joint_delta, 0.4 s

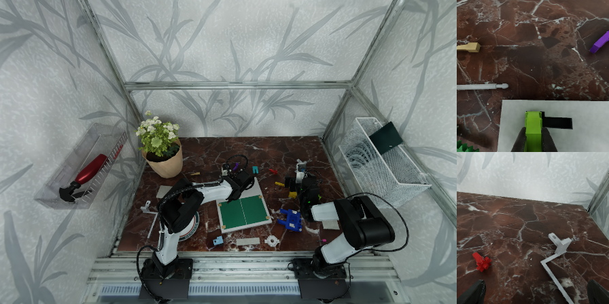R joints 8 91 21 52 14 -5, 391 -287 110, 95 -10 -30, -5 -99 16, 94. L joints -46 114 72 -28 -41 -49, 361 82 58, 62 26 -74, 22 -96 -16, 12. Camera -125 54 902, 64 0 -77, 0 -100 -1

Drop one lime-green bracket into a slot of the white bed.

L504495500498534503488
